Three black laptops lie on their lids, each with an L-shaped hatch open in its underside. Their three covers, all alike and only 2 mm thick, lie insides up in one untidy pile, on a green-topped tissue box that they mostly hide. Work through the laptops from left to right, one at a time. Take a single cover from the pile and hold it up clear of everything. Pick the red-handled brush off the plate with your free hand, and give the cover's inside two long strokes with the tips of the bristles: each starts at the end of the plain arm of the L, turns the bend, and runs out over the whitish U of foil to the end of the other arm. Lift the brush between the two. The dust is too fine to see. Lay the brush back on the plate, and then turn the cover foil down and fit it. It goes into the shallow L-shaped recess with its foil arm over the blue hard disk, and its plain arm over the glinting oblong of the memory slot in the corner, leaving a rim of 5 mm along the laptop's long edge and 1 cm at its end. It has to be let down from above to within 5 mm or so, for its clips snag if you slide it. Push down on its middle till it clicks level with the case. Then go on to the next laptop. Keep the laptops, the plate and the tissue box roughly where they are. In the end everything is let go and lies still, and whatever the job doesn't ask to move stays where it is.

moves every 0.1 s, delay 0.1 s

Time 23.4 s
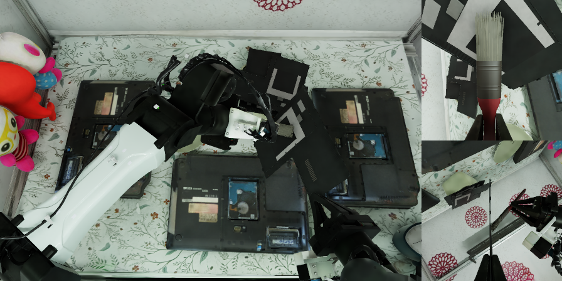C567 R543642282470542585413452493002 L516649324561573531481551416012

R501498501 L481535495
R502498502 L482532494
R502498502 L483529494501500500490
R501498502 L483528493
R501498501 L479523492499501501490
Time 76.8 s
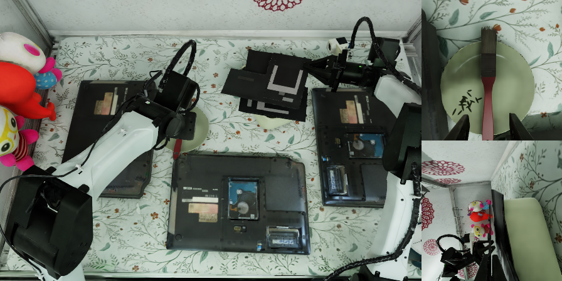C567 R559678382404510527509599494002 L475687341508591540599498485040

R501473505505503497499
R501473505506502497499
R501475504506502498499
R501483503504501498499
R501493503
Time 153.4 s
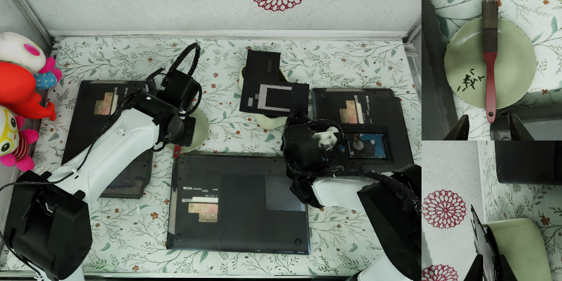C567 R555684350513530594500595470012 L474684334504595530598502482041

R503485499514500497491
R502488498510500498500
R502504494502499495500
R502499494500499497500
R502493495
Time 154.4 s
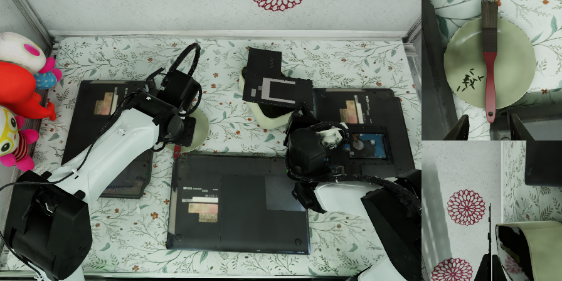C567 R556673350515517597502598482002 L474684334504595530598502482041

R501489500
R501493499
R501492500
R500490500
R500489500503499501499
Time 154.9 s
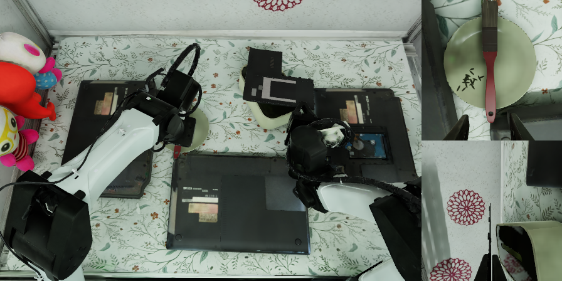C567 R556672349515519597503598480002 L474684333504595530598502482041

R500490500
R500492500
R500496500
hold
hold
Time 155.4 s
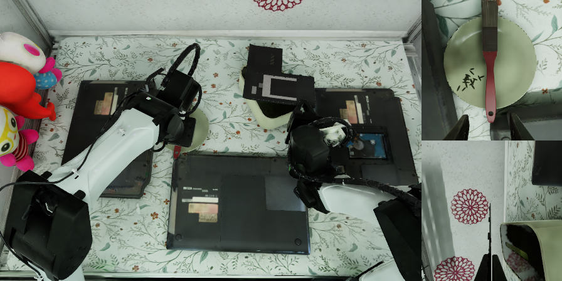C567 R555670349514517597503598482002 L474685333504595530598502482041

hold
hold
hold
hold
hold
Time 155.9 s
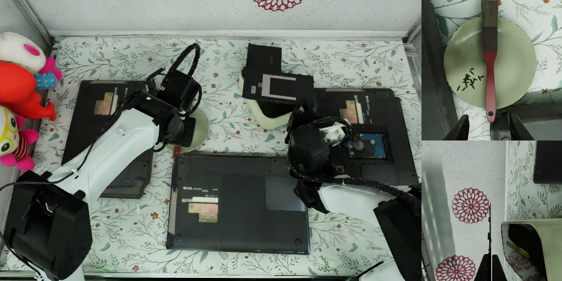C567 R555669349513517598502598483002 L474685333504595530598502482041

hold
hold
R501502499
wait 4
R498495495501497496499 L502502507503500498500
R497491489503494492499 L504504514507500497500
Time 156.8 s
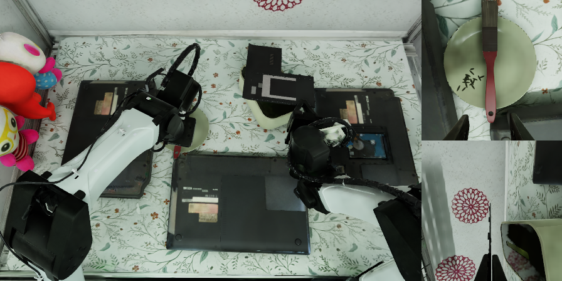C567 R555670349513517598503598483002 L474685333504595530598502482041

R495485482505491488499 L506505521510499496500
R493479479507488485499 L507503527513499495500
R489476477508485483499 L506499524512499496500
R486474476509484481499 L504499519509499497500
R484475476509483481499 L502497514506500499500
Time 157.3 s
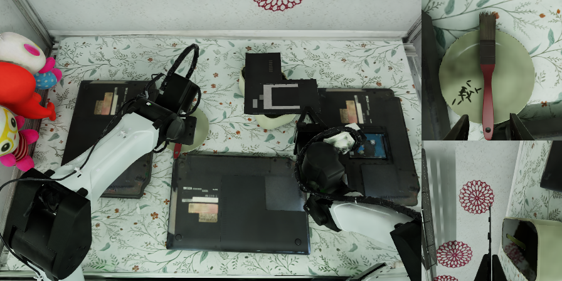C567 R555664341504510599519598489002 L475687337508593537599499483041

R484476476508483480499 L501497511504500500500
R484477476508483480499 L500498509503500500500
R484479475508482479499 L500498508503500500500
R483483474506482478499 L500499508503500500500
R483487474505482478499 L500499506
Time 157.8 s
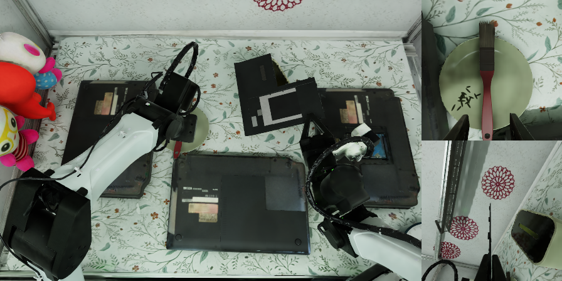C567 R552652331486498599540591507002 L476686339509591540599498483041

R484490475504483477499 L500500504
R485494475503483476499
R485498475502483475499
R486500477501484476499
R488508485498488481499
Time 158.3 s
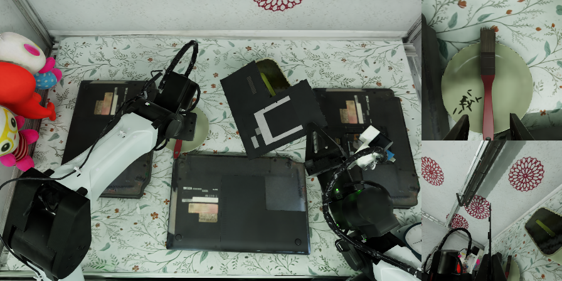C567 R547640319465490593556578529002 L476686340509591542598499483041

R489512488496489482499
R489512490496490484499
R492505489498491486499
R492499490499492488499 L500502500
R493500495499494492499 L500502499
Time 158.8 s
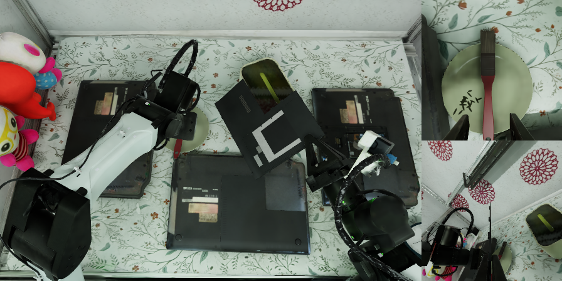C567 R544640313453495588564566538002 L476686341509590542598499483041

R494498497499495493499 L500502499
R495496497499496494499 L500502499
R496492496500496494499
R496488495502495494499
R496490495501495494499
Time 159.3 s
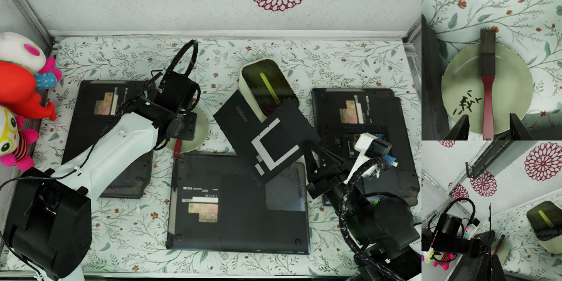C567 R542640310448499585567561542002 L476686341508591542599499483041

R496494497500496495499
R496496499499498497499
R497496501
R498495502
R499493502
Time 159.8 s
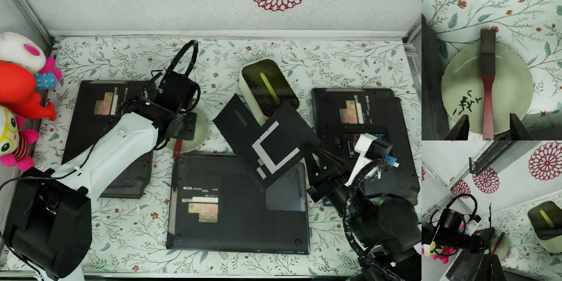C567 R542640308445501584569558544002 L476686341508591542599499483041

R499492502
R499493502
R500497501
hold
hold
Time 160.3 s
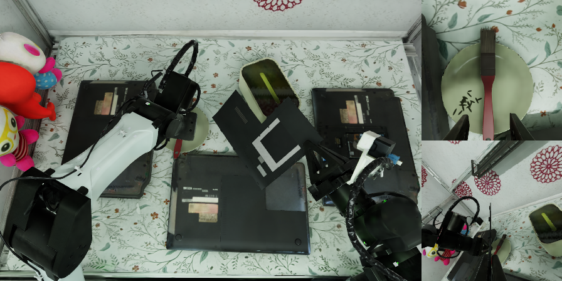C567 R541637308445499584568558545002 L476686341508591542599499483041

hold
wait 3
L501508504501500500500
L502515509502500499500
L502525512
L500532512
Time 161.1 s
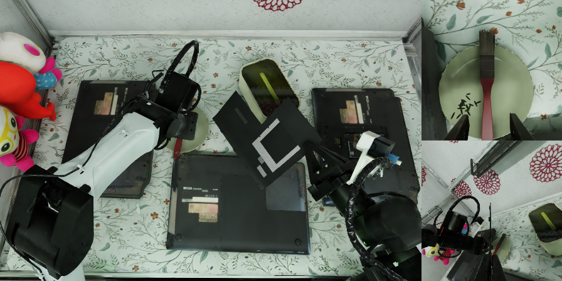C567 R541638309445500584568558545002 L476688342509590542599498483041

L498532509500500500494
L499528506500500500494
L499521504501500500492
L500518502500501500500
L499512501500501500494
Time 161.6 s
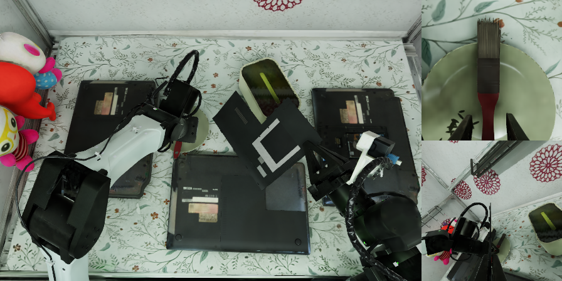C567 R541638309445500584568558545002 L476699344508591541599499484033

L499508501
L499505500
L499504499
L499504499
L498504498
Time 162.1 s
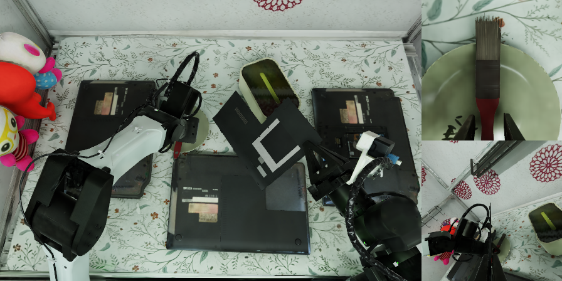C567 R541638309445500584568558545002 L476701345508590542599499484029

L498504498500500500493
L499503499500500500493
hold
hold
hold
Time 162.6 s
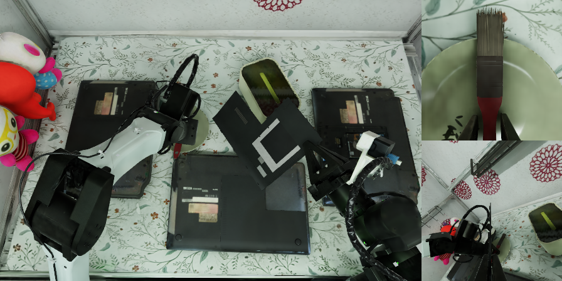C567 R541638309445500584568558545002 L475702344508591541599499484022

hold
L500499500500500500477
L500499500500500500477
L500499500500500500488
L500499500500500500488
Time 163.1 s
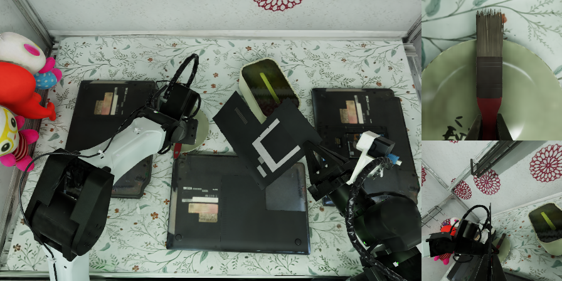C567 R541638309445500584568558545002 L475702344508591542599499484012

L500499500500500500488
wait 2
L500488500
L500476500
L500459496498500498490
L500444492498501496490
L498434479495501489490
L496430467491502484490
L494433457487502480490
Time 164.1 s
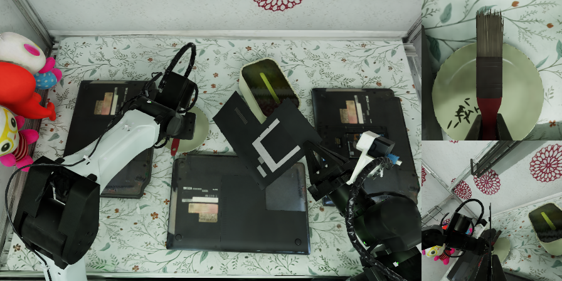C567 R541638308445500584568558545002 L475690341511592537598495483012

L496438451484503478490
L499443447482504477490
L503444444481505476490
L513449450481505475490
L521452456482505475490
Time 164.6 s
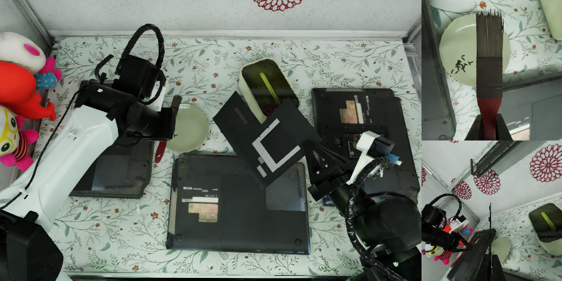C567 R541638308445500584568558545002 L471670327534592521594468486012

L532459464482505474490
L538462469481505474490
L540464473480504474490
L542468476479503474490
L539474476479503477490
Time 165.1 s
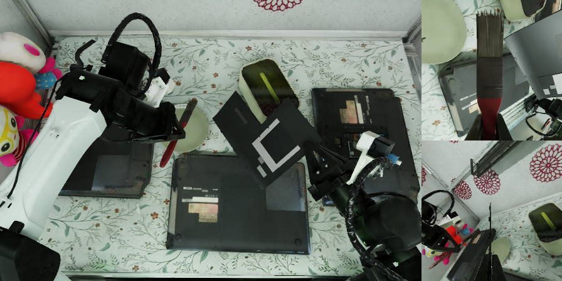C567 R541638309445500584568558545002 L481657319559581504581442489012

L536476477481503479490
L528479482486502484490
L519483486491502489490
L512487490494501492490
L509489492495501494490
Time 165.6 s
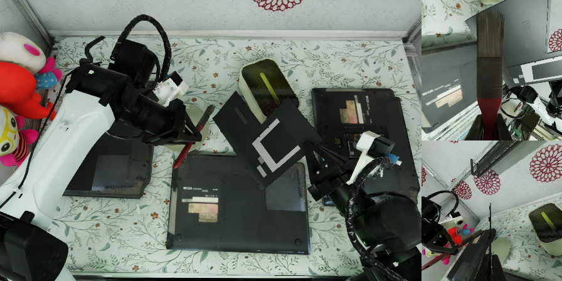C567 R541638309445500584568558545002 L489653315571570491570428498012

L508491493496501495490
L508492493496501496490
L506493494497501497490
L505495495498501498490
L502498497
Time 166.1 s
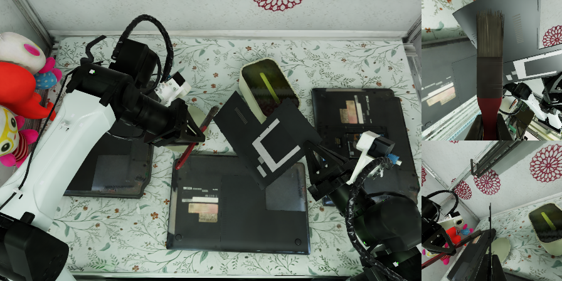C567 R541638309445500584568558545002 L491651313574566489567426499012

hold
hold
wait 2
L508503508502498497490
L516505515504495494490
L521510517503496494490
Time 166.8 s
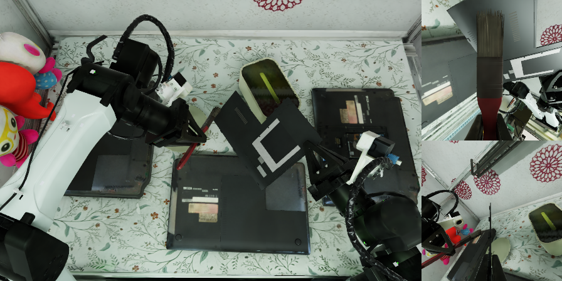C567 R541638309445500584568558545002 L492651313575565489565424500012

L521515515502496495490
L519513512502498497490
L516514508
L515511501
L515509494501498500490
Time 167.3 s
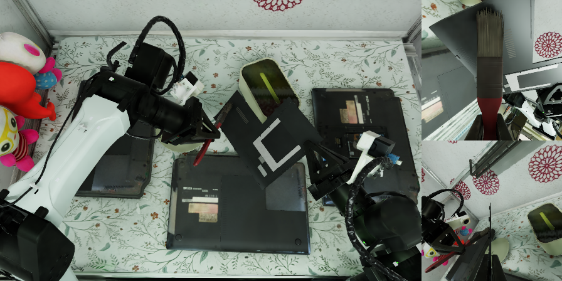C567 R542638309446500584569557544002 L499655317578562492562422502012

R498498499 L517508484
R497496498501497501499 L518502477502498500490
R496493497502497502499 L519495472505498500490
R496491497503497503499 L520492471506497499490
R496491497503497503499 L520493472506497499490
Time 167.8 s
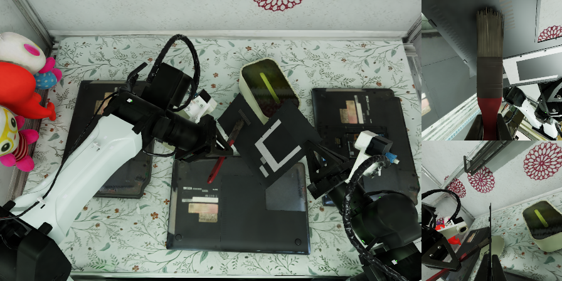C567 R542641310447504585571557541002 L506658307578562489563422505012

R497492498503498502499 L520496473505496500490
R498493498502498502499 L520497474504496500490
R498493498502499502499 L521498474504496501490
R498494498 L521494479503497501490
R498495499 L521490484503497501490
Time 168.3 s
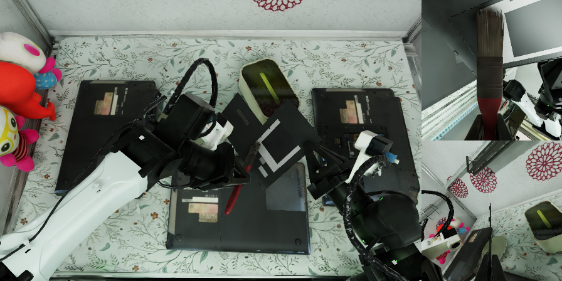C567 R542640309447502584570557543002 L514656292577562489563423504012

R498496499 L521484496503498501490
R497496499 L522476504504498500490
R497497499 L524470512504498500490
R498500499 L523473517503498501490
R498502499 L522477519503498502490
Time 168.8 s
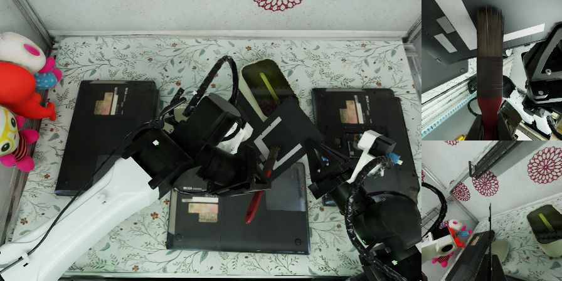C567 R542638309447499585569558544002 L523646289577562488563422504012

R498503499 L521479520503498503490
R498503499 L519481518503498503490
R498503499 L517483517503498503490
R498502499 L511485513503498502490
L505484510504498502490
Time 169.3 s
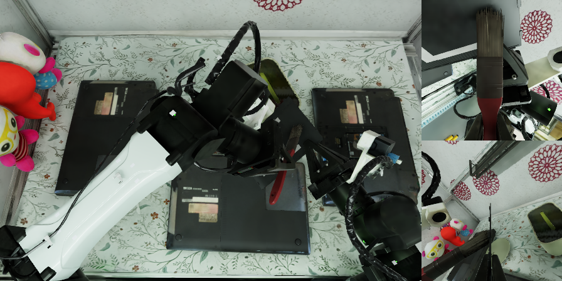C567 R542638309446500584568559544002 L531633294578562488562422504012

L494483505505499501490
R504501503500502498499 L486481503506500500490
R507502505500504498499 L474494509506500500490
R509504507499506498499 L465503515507501498490
R509505507499506498499 L468503515507501498490
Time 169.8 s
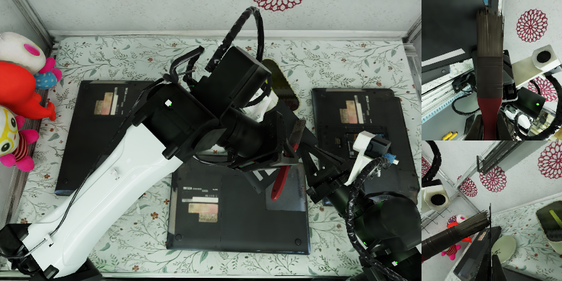C567 R539637307441499581565558549002 L529629294577562487563422503012

R508505506499506498499 L468504516508501497490
R507505505499505499499 L471505515509503496490
R506504504499504499499 L468511514508503496490
R504504502 L465512520508502496490
R503503501 L466512520508502496490
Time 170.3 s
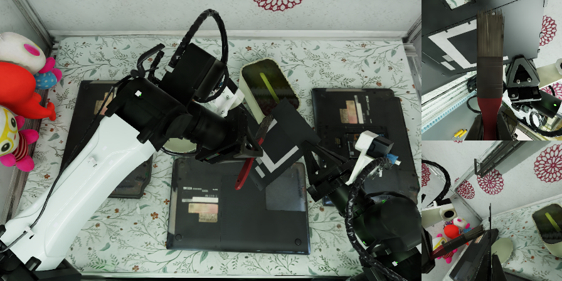C567 R540637308444498583567557547002 L516637300576563488564423504012

R501504500 L468511518509503496490
R500505500 L467512517508503496490
R499505500 L469511515508503496490
R499504500 L472508513508502497490
R499504500 L477507510507502497490
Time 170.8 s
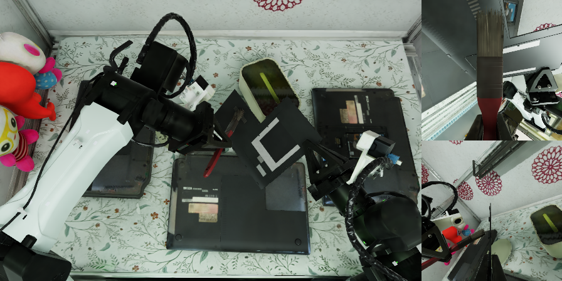C567 R541637309445498583568557546002 L503645308577563488563423504012

R500503499 L481504507507502498490
R499502499 L484503506505501498490
R499502499 L486503506505501499490
R499502500 L487503505504501499490
L488504504
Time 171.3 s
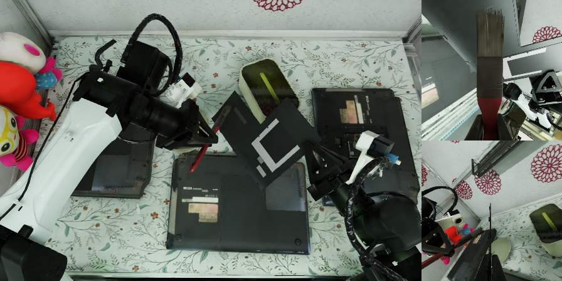C567 R541638309445499583568557545002 L497648311578562490562422502012

L488506503502500500490
L488507503
L489508503500499500490
L491506503
L493505501
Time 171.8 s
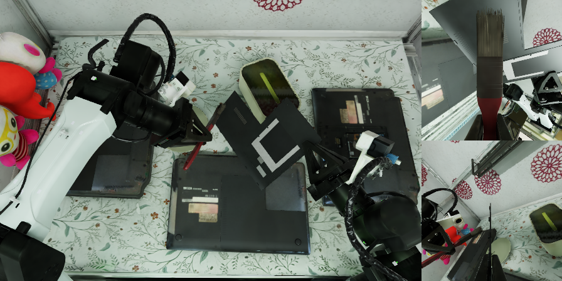C567 R541638309445499583568557545002 L494649313578562491562422502012

L495504501
L495504500
L495504500
L495504500
L496502501
L498499501
